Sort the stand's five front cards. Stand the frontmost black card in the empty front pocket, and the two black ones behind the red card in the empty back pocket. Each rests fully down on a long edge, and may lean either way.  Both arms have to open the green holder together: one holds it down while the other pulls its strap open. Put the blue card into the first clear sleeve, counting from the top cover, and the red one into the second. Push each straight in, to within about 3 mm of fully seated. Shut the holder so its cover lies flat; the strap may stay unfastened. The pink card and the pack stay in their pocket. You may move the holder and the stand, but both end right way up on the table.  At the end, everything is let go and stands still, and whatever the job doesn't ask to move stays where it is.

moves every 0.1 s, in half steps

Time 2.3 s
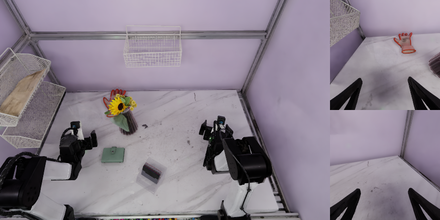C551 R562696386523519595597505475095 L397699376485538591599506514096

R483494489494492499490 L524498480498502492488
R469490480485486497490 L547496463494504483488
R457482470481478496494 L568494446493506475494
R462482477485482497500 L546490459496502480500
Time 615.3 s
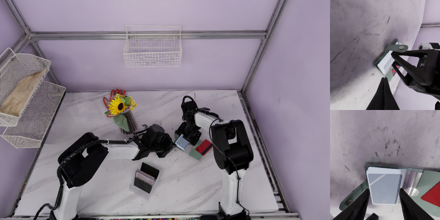C551 R522718374481597513580523444057 L510712364568564536552424538000

R498496502502500500495
R499496504
R499496504
R498496502
R498496502502500500508
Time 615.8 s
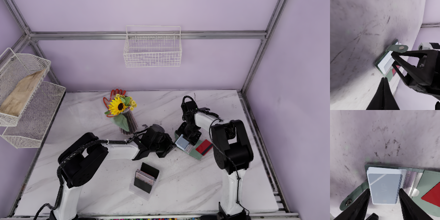C551 R522718374481597513580523444056 L510713364568564536552424538000

R498496502
R498496502
R498496502
R498496502
R498496502
R498496502
R498496502
R498496502
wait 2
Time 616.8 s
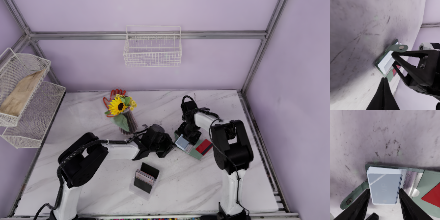C551 R522718374482597513580523444056 L510713364568564536552424538000

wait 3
R500498502504500509500
R500496502509500514500
R502494500515500523500
R503498497517500531500
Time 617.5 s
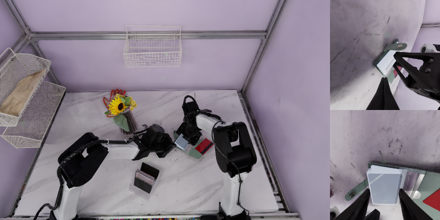C551 R522716373476595518578530445056 L510713364568564536552424538000

R506500499522500536500
R503498503525498540500
R499494506530496543500
R496488511535494548500
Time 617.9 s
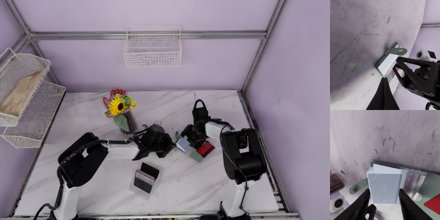C551 R523716372461588528570548447056 L510713364568564536552424538000

R496488511537494549500
R494486511537494549500
R494486511536492545500
R494486510534494544500
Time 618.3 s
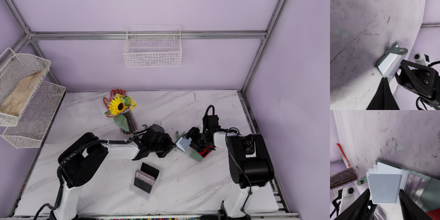C551 R524715372444572541557569456055 L510713364568564536552424538000

R494488510530494536500
R495490507525494529500
R495492507519494520500
R495496505512496516500
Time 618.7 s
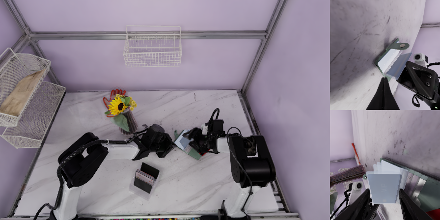C551 R523713373436560547549580464055 L510713364568564536552424538000

R496502501506496511500
R499510494502496508500
R500514492499496506500
R500514492499498506500
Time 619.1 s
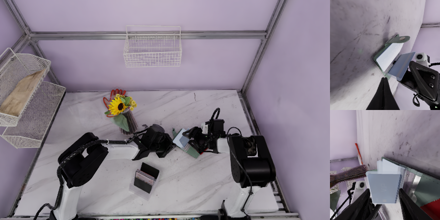C551 R523712374434557549547582467055 L510713364568564536552424538000

R500516492
R501514494
R499510496
R501508496
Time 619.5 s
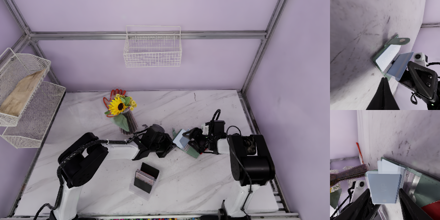C551 R523712374432556548545583468055 L510713364568564536552424538000

R501508496
R501508496
R501508496
R501508496
R501506496
R501506496
R501506496
R501506496
R501506496
R501506496 L504500509
R501506496 L506500517
R501506496 L509500523
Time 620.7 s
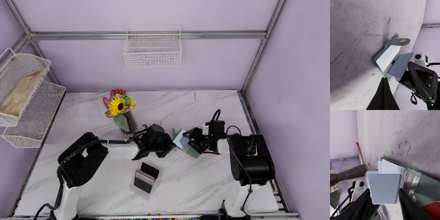C551 R523712374432556549545583468055 L509712364567565536552424538000

R501506496 L514500526
R501506496 L517506523
R501504496 L516512519
R501504496 L513514514
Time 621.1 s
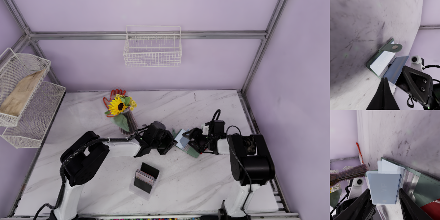C551 R523713374432556548545583468055 L511711368568564537552423538000

R501504496 L513512512
R501504496 L512510510
R501504496 L512510510
R501504496 L510508508
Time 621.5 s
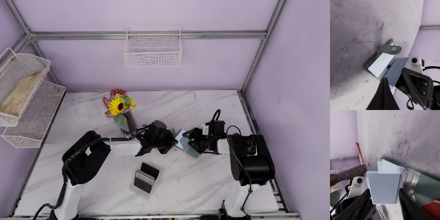C551 R523713374433556548545583468055 L512712368567564537552424538000

R499504496 L508510507
L507510505
L507510505
L507508505
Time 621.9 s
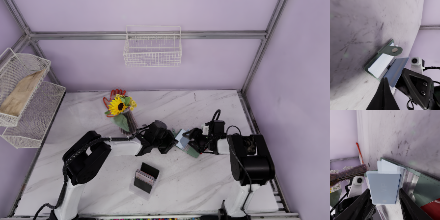C551 R523713374433556548545583468055 L512712369567564536552424538000

L505508505
L505504503
hold
hold
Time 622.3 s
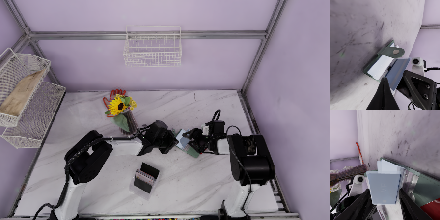C551 R523713373433556549545583468055 L513713369567565536552424538000

hold
hold
hold
R500500500500498500514
R500500500500498500508
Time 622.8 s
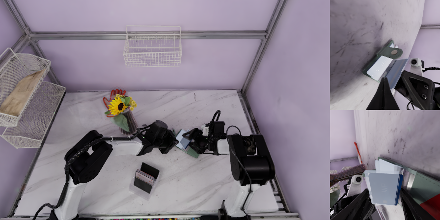C551 R523714372433557548546582467063 L513713369567564536552424538000

R499494504
R499494506
R500494508
R500494508
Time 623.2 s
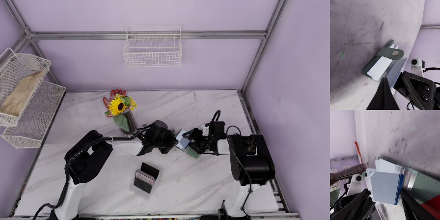C551 R523714372432556547546583467063 L513713369567564536552424538000

R511480502
R523468493
R530460487503494493500
R534454487507486486500
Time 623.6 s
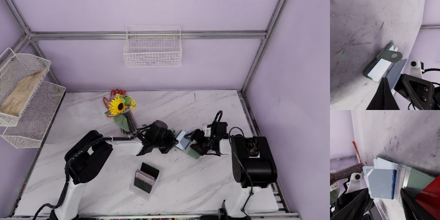C551 R526714369433560544548580464063 L513713369567565536553424538000

R527452494516474478500
R524448505523466473500
R523444511530460467500
R525442513534458466500
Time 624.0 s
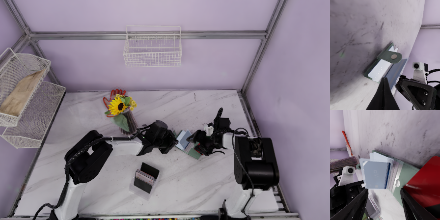C551 R529713366435568533562573471063 L513713369567565536553424538000

R527442513535456464500
R527444513535456464500
R528442514535456464500
R528444516535456464500
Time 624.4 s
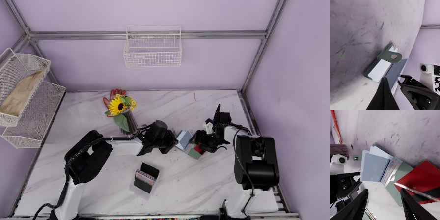C551 R533711363441577524578562490063 L513713369567565536553424538000

R528448516535456464500 L503496497
R527452519536456466500 L505494495
R525458519534454466509 L510492492
R523462522533454464509 L514490489
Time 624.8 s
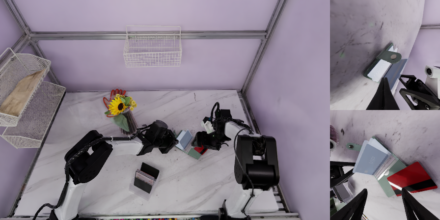C551 R537710361450585517587549511069 L513713369567565536553424538000

R522466526535454464510 L520488488
R522470524533456464506 L526488480
R518470527534454466509 L531490475
R518468529534456466506 L531494475
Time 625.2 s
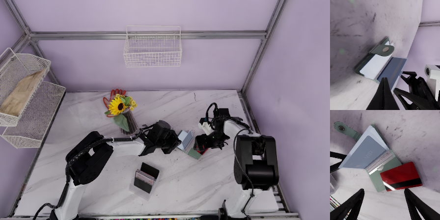C551 R541712359462592513589532533081 L517711367568564535553423537000

R519466533536456466509 L528500478
R518466535536456466506 L526504480
R518464535536456468508 L524508480
R516462535534460470506 L522510481
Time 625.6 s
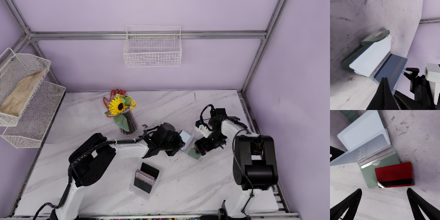C551 R545713359475596511583516553091 L521711364569564535553423537000

R512460536532468477500 L517508484
R507462533529476483500 L514510487
R503464534528482488500 L514510489
R501464533527484490500 L516510490
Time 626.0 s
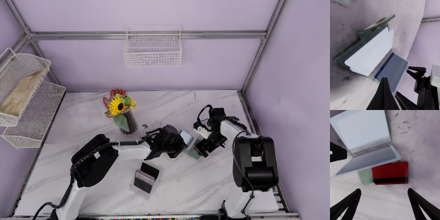C551 R547713358483598512578506563093 L523712362568565535553424537000

R497464531525488494500 L516508490
R493464532522492499500 L514506491
R493464532523496501500 L511502494
R491464535523496503500 L509498496
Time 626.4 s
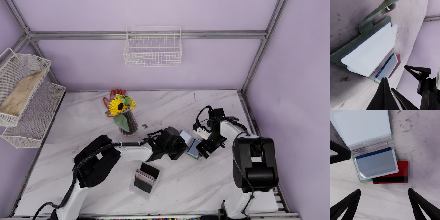C551 R548713358485598512575503566093 L524714361567565534554425538000

R489464535523498503500 L508496498
R490468531519498504500 L508494498
R491480523513498503500 L507494496
R495492513507500503500 L507496496
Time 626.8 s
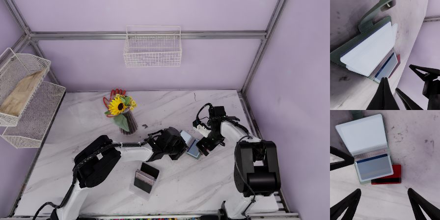C551 R547709362485597520575498566093 L525714361567565535553425538000

R496494509 L506496499
R495496505 L502496502
R497496503 L499498504
R497496503
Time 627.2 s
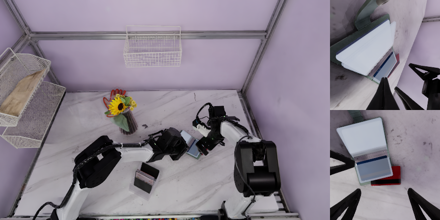C551 R547709362484597521575498567093 L526713361567565536552424538000

R498498502
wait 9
L496496501
L491490504
L480486511
L469482517
L453480527
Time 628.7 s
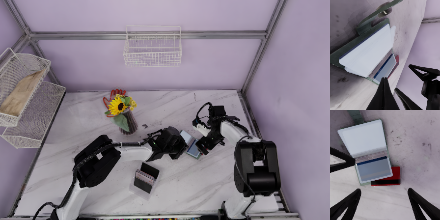C551 R547709363484596521575498566093 L524713363567564536552424539000

L441478531502500502500
R504512499500498500500 L437476528
R507524496500496500500 L440468525503502497500
R509534496500494502500 L456476516505504497500
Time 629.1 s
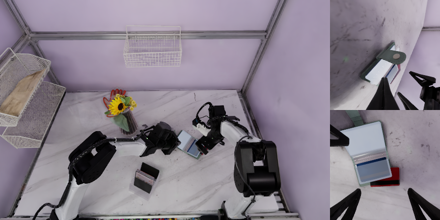C551 R546709364484596523574497567093 L514714369565566538552425541000

R512546489498492502500 L469488509505504497500
R511550485494494501500 L485498499505506497500
R512548487494496501500 L494502493505506495500
R510544488494496499500 L495506495503506495500
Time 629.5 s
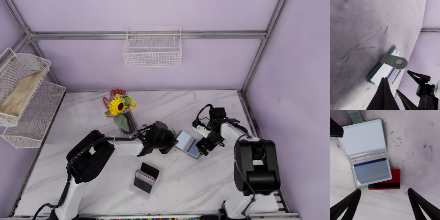C551 R547712364482596524573497568093 L513715370566564539551424539000

R509540486494498499500 L495510495
R509536484494498499500 L493516495
R509536484492498500500 L491526496
R510536481492498500500 L489532494
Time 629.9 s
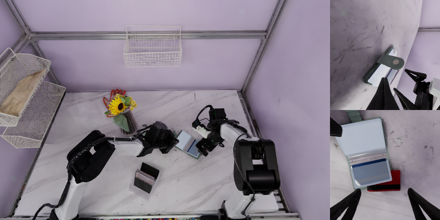C551 R547713364482595524572496569093 L513715371568562539550422538000

R510534481492500500500 L488534492
R510532481490500500500 L488530490
R508530482490500500500 L488524492
R508530482490500500500 L488520492
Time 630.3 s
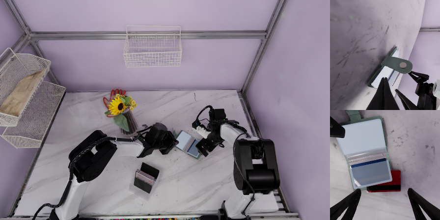C551 R547713364482595524572496569093 L513717371568562539550422538000

R508528482492500500500 L488518492
R508526482492500500500 L488518492
R506516489 L488518490
R501506496 L488518490
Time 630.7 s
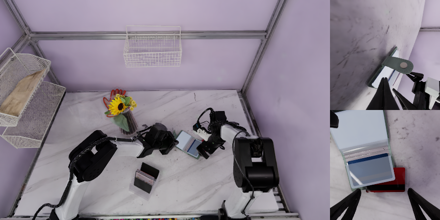C551 R548717362482596520573499569093 L513717371568562539550422537000

L490516492
L490514494
L492514493
L493512495
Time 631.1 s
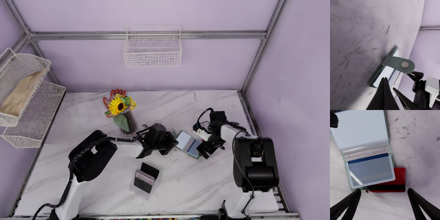C551 R548717362482596520572499569093 L513717371569561538550421536000

L493512495497498505500
L493512495497498505500
L493512495497498505500
L494512493495500505500
L494512493497500505500
L494510493
L494510493
L495510495
L495510495
L495510495
L495510495
L495510495
L495508497
L495508497
L495508495
L495508497
L495508497
L495508497
L495508497
L497506497
L497506497
L497506497
R504502499 L495506497
R508506498 L497506497
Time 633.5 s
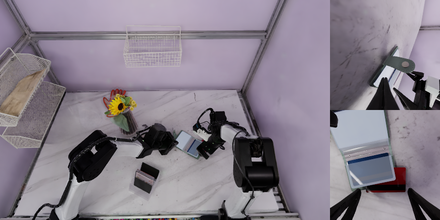C551 R548717361482596520572499569093 L513718370569562538550421536000

R506504499 L497506497
R507502503 L498506498
R505502505 L496506499
R505506505 L498506498
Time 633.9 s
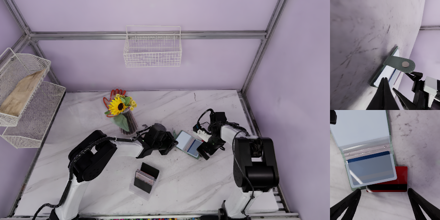C551 R548718361482597519572499569093 L513718370569562538550422536000

R505508505 L498506498
R505510505 L498506498
R506508507 L498506498
R506506507 L498506498
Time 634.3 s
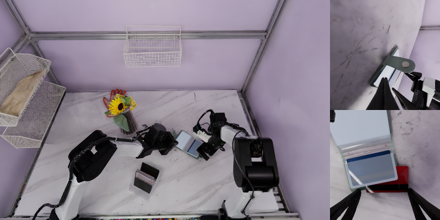C551 R548718360482596520572499569093 L513718370569562538550422536000

R506506507 L498506498
R506506507 L498506498
R505506505 L498506498
R503506503 L498506498
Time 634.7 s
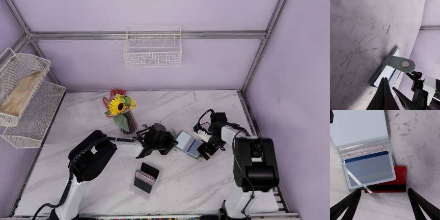C551 R549718361482596521573498569093 L513718370569562538550422536000

R500506502 L498506498
R500506500 L498506498
R500506500 L498506498
L498506498
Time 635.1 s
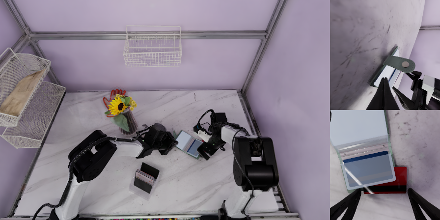C551 R549719361482596521572499569093 L513718370569562538550422536000

L498506498
L498506498
L498506498
R500500500500500500495 L498506498
R500500500500500500495 L498506498
R502500502500500500495 L498506498
R502500502502500498495 L498506498
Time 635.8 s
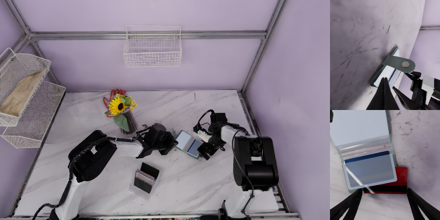C551 R548719361481596520572500569087 L513718370569562538550422536000

R502500502502500498495 L496506499
R505500503502500498495 L498506500
R505500503 L498506498
R505500503 L498506498
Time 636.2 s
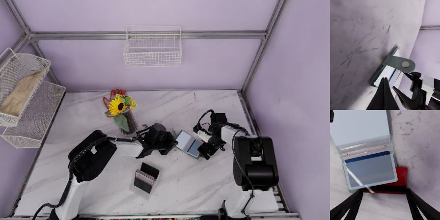C551 R548719361481596520572500569085 L512718370569562538550422536000

R505500503502500498508 L498506498
R503500503 L498506498
R503498503 L498506498
L498506498
L498506498
L498506498
L498506498
L498506498
L498506498
L498506498
L498506498
L498506498
L498506498
L498506498
R502498500 L498506498
R505498497 L498506498
R507498496 L498506498
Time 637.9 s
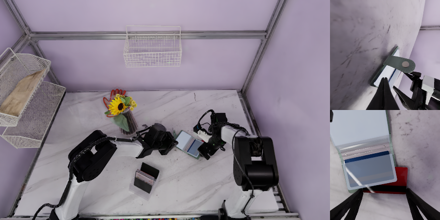C551 R549719361481596520572500569085 L512718370569562538550422536000

R507498494 L498506498
R506498490 L498506500
R505498487 L498506500
R505498487 L498506500
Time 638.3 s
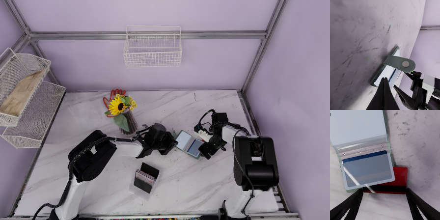C551 R549719362481596521572499569085 L512718370568562538551422537000

R503498487 L500506498
R503498485 L500506498
R501498485 L500506498
R501500485 L498506500
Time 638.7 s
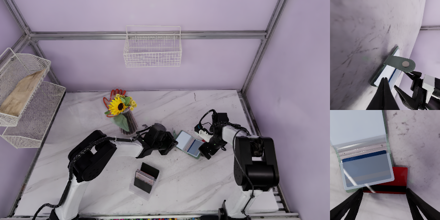C551 R550719362481596522572499569085 L512718370568562538551422537000

R501500485 L498506500
R501500485 L498506500
R499500486 L500506500
R496502489 L500506500
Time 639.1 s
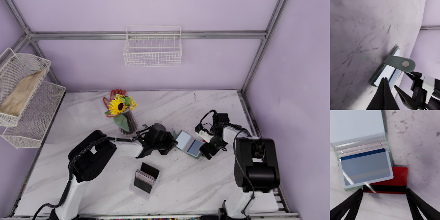C551 R551719361482596522572497569085 L512718370568562538551422537000

R494502489 L500506498
R494500493 L500506500
R494500491 L500506500
R494500493 L500506500
R494502493 L500506500
R495500497 L500506500
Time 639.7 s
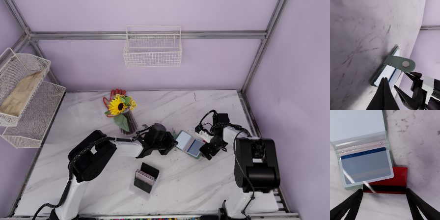C551 R551719361483596522572497569085 L512718370568562538551422537000

R495500497 L498506500
R495502497 L498506500
R495500497 L500506500
L500506498
L500506500
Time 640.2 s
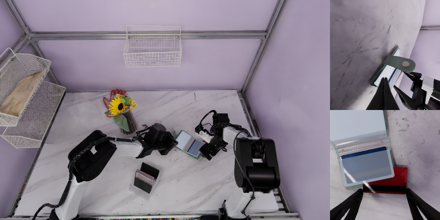C551 R551719361483596521572498569085 L512718370568562538551422537000

R498500500500500502514 L500506500
R498500498500500502507 L500506500
R498500502 L500506500
R499496513 L500506500
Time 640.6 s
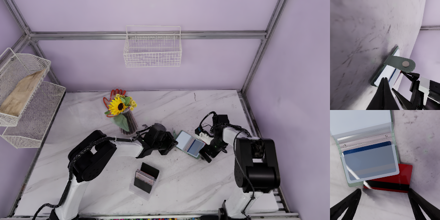C551 R551720358482597518572500569092 L512718370568562538551422537000

R499494516506500501500 L500506500
R498494517506500501500 L500506500
R497494515506500501500 L498506500
R499494515 L500506500
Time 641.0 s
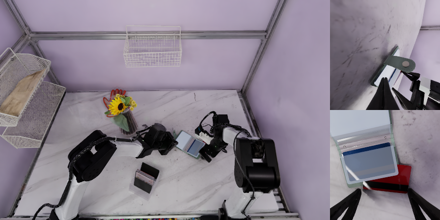C551 R551719359482597519572500569092 L512718370568562538551422537000

R501494512 L500506500
R500496508502502500500 L500506500
R498496509500504498500 L500506500
R498498509497506497500 L500506500
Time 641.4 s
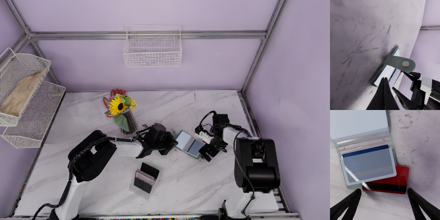C551 R550719360482596520573499569092 L512718370568562538551422537000

R497500507495508495500 L500506500
R498504500492508493500 L498506500
R499510494488510490500 L500506500
R504514491488508492500 L500506500
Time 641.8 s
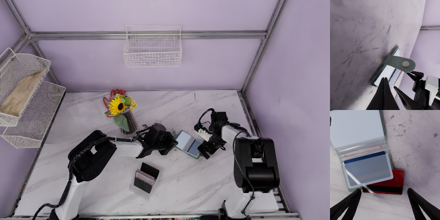C551 R549717362483596522575498567092 L512718370568562538551422537000

R504516491488506492500 L500506500
R508516488490504494500 L500506500
R506516489490502494500 L500506500
R506514490492502493500 L500506500
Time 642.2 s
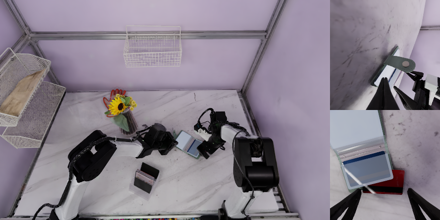C551 R549718362485597521576498566092 L512718370568562538551422537000

R506514490492502493500 L500506500
R504512491493502495500 L498506500
R503508495 L498506500
L500506500
